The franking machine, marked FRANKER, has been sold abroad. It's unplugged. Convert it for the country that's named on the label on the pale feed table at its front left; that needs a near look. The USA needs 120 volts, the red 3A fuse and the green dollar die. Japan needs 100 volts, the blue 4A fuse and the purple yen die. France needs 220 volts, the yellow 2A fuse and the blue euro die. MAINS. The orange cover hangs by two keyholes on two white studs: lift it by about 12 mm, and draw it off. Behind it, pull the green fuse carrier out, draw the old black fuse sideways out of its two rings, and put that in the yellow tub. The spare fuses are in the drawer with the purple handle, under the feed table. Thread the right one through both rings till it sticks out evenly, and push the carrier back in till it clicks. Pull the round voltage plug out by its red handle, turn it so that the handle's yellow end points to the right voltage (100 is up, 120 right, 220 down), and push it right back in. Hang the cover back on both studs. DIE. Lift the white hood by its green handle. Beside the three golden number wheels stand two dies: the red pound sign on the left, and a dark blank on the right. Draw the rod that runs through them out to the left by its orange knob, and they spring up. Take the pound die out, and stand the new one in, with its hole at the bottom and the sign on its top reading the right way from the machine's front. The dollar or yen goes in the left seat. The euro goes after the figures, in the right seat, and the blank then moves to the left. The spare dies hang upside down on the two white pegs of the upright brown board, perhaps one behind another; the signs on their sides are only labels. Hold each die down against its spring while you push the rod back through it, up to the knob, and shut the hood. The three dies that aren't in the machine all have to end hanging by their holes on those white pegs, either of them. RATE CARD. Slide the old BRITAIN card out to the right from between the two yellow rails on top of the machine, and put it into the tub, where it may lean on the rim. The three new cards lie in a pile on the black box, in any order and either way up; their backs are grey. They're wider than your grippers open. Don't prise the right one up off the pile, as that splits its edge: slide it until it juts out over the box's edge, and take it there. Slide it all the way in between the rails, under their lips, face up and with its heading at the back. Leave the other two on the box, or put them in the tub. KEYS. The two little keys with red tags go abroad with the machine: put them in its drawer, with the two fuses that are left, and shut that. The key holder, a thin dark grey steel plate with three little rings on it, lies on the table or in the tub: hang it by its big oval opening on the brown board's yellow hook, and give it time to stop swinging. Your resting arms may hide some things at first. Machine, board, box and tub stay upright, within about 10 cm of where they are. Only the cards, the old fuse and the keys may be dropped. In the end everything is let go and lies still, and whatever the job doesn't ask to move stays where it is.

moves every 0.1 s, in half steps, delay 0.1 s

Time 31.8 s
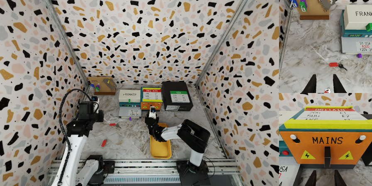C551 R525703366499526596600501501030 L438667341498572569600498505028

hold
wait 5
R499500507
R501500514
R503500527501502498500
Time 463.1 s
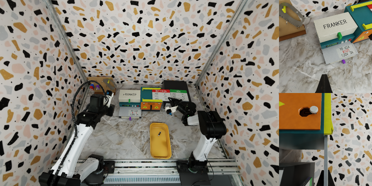C551 R563690390436502577499400502004 L455664352520567572597499475000

L420526454487460499500
L420528454489460501500
L425528455487462499500
L448532471487472499500
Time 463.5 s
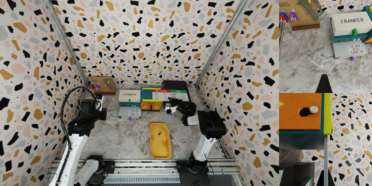C551 R563690390436502577499400502004 L443663344506566575600498494000

L474532488487484499500
L492536501487492499500
L496534505487494499500
L496532507490494499500
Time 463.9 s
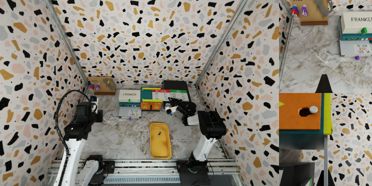C551 R563690389436502577499400502004 L438663340499567574600499502000

L496532507490496499500
R504500501 L499524507493498499500
R508502499 L500514506
R518500500 L500504506
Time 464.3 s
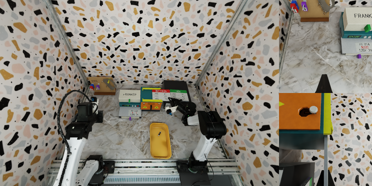C551 R563690389436503577499400502004 L438666341498570571600498504000

R524500500
R534502501 L500492503
R540502500 L502492504
R548502500 L500492503
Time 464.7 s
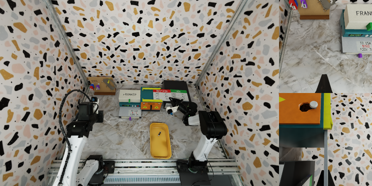C551 R566690389436503577499400502004 L438668341498572570600498504000

R551502499 L500494503
R555500501 L500494503
R555502501 L500496500
R540500503
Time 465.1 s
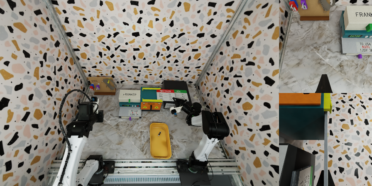C551 R573690389437503578499400502004 L438667341498571571600498504000

R537500503
R533500505
R536500505
R529502507
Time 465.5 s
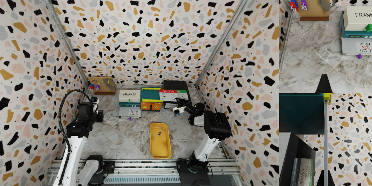C551 R579690389437503578499400502004 L438667341498570571600498504000

R523504504
R517506504
R522508506
R526508507
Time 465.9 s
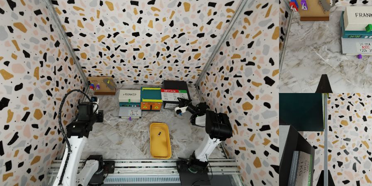C551 R582689388437502578499400502004 L438667341498570571600498504000

R526510507
R524512505
R519514506
R513516506
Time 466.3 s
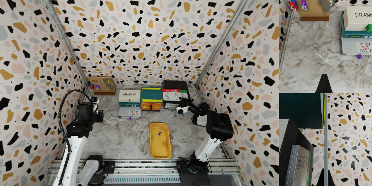C551 R585688388437501578499400501004 L438667341498570571600498504000

R509516508
R509516508
R508514507
R506508502
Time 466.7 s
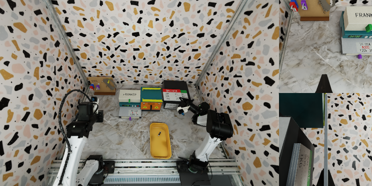C551 R586689389436502577499400502004 L438667341498570571600498504000

hold
hold
hold
hold
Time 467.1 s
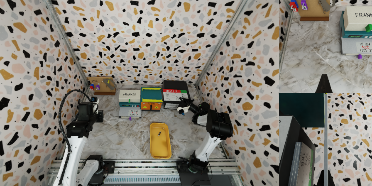C551 R586690389436502577499400502004 L438667341498570571600498504000

hold
R501488490
R503474481
R498448456
R491420434498500499497
R463408412492500501497
R438414404482500503497
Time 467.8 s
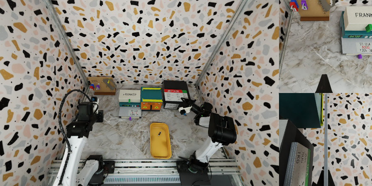C551 R587682384437503577499400503004 L438667341498570571600498504000

R429450408472502502497
R428482421465502504497
R436506433460506503497
R457526452462508501497
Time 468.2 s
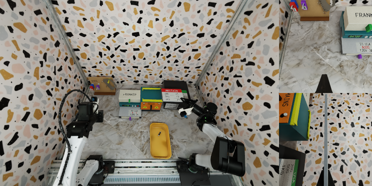C551 R576666370435506576500400507004 L438667341498570571600498504000

R457530449463508497497
R454528444463508494497
R442520433463506491497
R458512450474506490497
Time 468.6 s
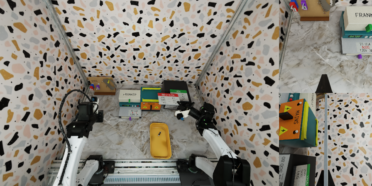C551 R568667361437519575501403525004 L438667341498570571600498504000

R466510451475508486497
R467512447473508482497
R460508436473506479497
R461506423476504473497
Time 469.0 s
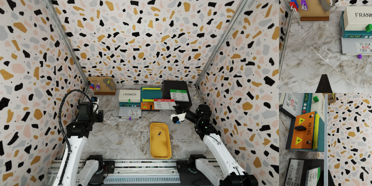C551 R560668353438532572496408538004 L438667341498570571600498504000

R471514421475508468497
R480522429477508469497
R489524427479508466497
R498524424482510460497
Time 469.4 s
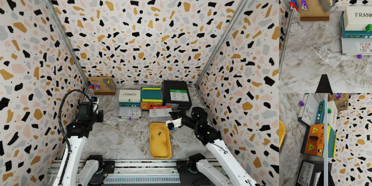C551 R552668341442548566483414548004 L438667341498570571600498504000

R501516438486508467497
R511512435492508464497
R518514434494510458497
R518514425500504452497
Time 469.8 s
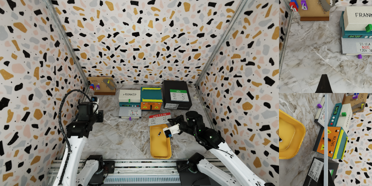C551 R549671329451563560468423555004 L438667341498570571600498504000

R525510426504504450497
R539510444509506450497
R542508452513506448497
R544502464519504450497
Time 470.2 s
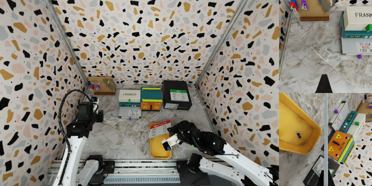C551 R548672316462573557447433552004 L438667341498570571600498504000

R542502473523502449497
R537502488529502451497
R530500497534498455497
R519500514537496458497
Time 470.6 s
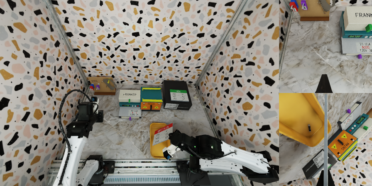C551 R550674309477576560430444544004 L438667341498570571600498504000

R509498526540492460497
R499500534543488460497
R490502536544482459497
R495502527536484468497
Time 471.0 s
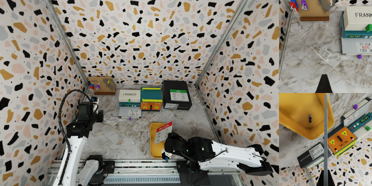C551 R548675311487570570419452534004 L438667341498570571600498504000

R501498520527490478497
R508502512519494487497
R511516509515496489497
R512540508512496489497
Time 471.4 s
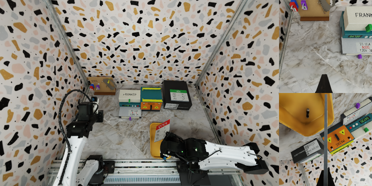C551 R546676313490566575415456527004 L438667341498570571600498504000

R510554506514496491497
R510540506512496492497
R508534507512496495497
R505526507513496498497
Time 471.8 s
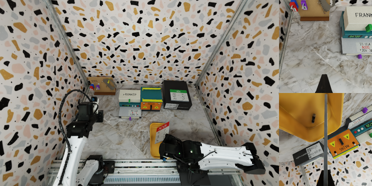C551 R547685313491566575413458527004 L438667341498570571600498504000

R508526507512496495497
R508524507512496495497
R508518507512496495497
R508518507511496494497
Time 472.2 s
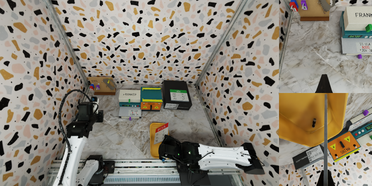C551 R547689313490565575414457526004 L438667341498570571600498504000

R510510506511496494497
R510510506511496494497
R512514505511498491497
R513516506511498491497
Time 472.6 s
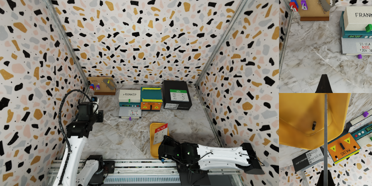C551 R546692313489565575414456526004 L438667341498570571600498504000

R513518506511498491497
R513514506511498491497
R513508506511498491497
R512502505511498491497
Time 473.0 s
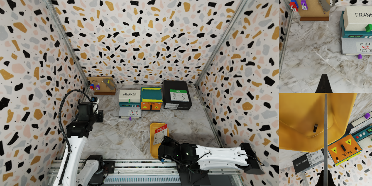C551 R546694313489565575414456526004 L438667341498570571600498504000

R514502505511498491497
R516502506512498489497
R514502505511498491497
R513500503508498491497
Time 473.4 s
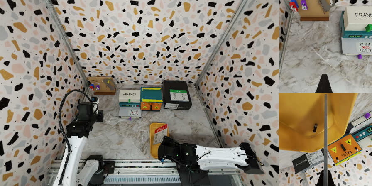C551 R547695314490564576414456525004 L438667341498570571600498504000

R507498504507498495497
R506496502
R504498501
hold
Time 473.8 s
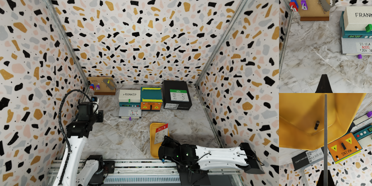C551 R548694314491562578412458523004 L438667341498570571600498504000

hold
hold
hold
R501502498498500499527
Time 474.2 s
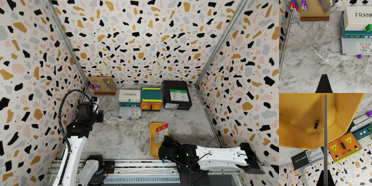C551 R548694314491561578412458523004 L438667341498570571600498504000

R501502498498500499527
R501502498498500499519
hold
hold
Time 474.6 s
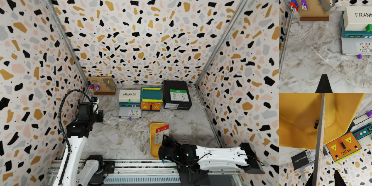C551 R548694314491561579412458523030 L438667341498570571600498504000

hold
R501486493
R501472487
R501444480
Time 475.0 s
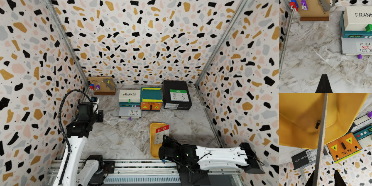C551 R548694314491562578411460522030 L438667341498570571600498504000

R503420476498504506500
R512424489498514509500
R526438504495522509500
R537468530492532512521
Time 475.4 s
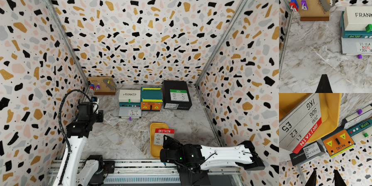C551 R547683310488562577413456522030 L438667341498570571600498504000

R540482545487538518521
R537492558485542527511
R524492558482540532500
R511492557483536538500
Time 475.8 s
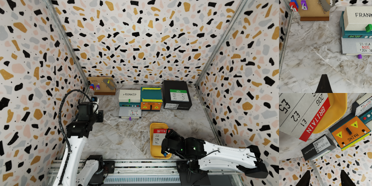C551 R555681318502565576423452543050 L438667341498570571600498504000

R504492559483534538500
R500492561484532539500
R497492564486532541500
R496492565489532543500
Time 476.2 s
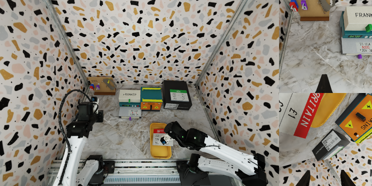C551 R561681327511571569443447563050 L438667341498570571600498504000

R497488567493532544500
R496486568495534546500
R496486571496536547500
R496484574498538548500
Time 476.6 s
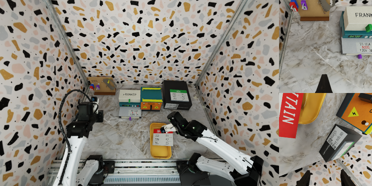C551 R565682336514577563465445576050 L438667341498570571600498504000

R498484575498540548500
R500482577500540548500
R500482579503542548500
R503484579505542549500
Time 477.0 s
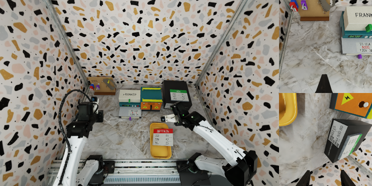C551 R569682346515581556491445583050 L438667341498570571600498504000

R504484581506544548500
R506482582506544548500
R506480585509544548500
R506480585509544548500
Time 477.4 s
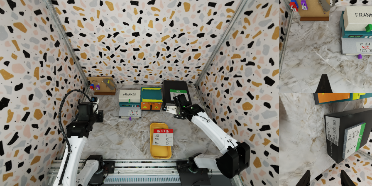C551 R573683356515584552519447582050 L438667341498570571600498504000

R509482584509546548500
R510482586510546546500
R511482584510546546500
R513482586512546547500
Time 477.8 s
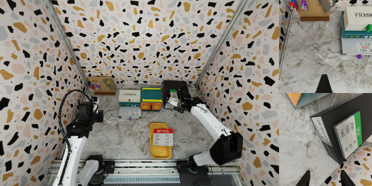C551 R576683367513586549546451574050 L438667341498570571600498504000

R513482586513548546500
R514482587513548546500
R514484587513548546500
R517484587513548546500
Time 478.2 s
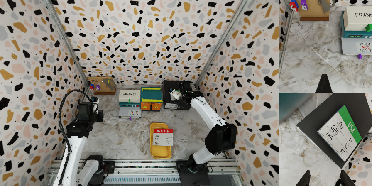C551 R580682378511587548569459559050 L438667341498570571600498504000

R519484585513548546500
R520484584514548544500
R518486582514548544500
R520488581514548544500
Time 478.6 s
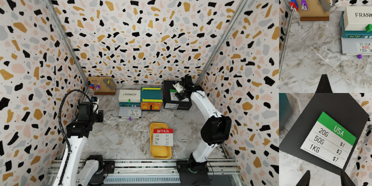C551 R584682390509587549587469539050 L438667341498570571600498504000

R523488584514548544500
R525488583517548544500
R525488583517548544500
R521496579515542540500
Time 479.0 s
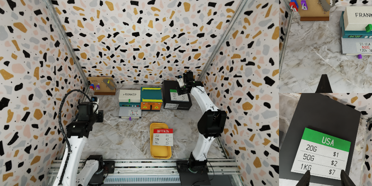C551 R588682402507585552597482516050 L438667341498570571600498504000

R517500581515538537500
R511518573512528532500
R507526562510518525500
R505526552510512519500
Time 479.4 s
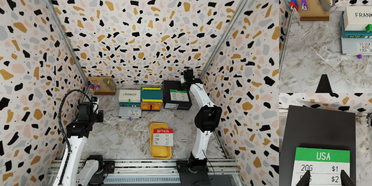C551 R590685411506584553600494498050 L438667341498570571600498504000

R503514551511508515500
R501502551515504513500
R500496548516502512500
R501496541515502510500
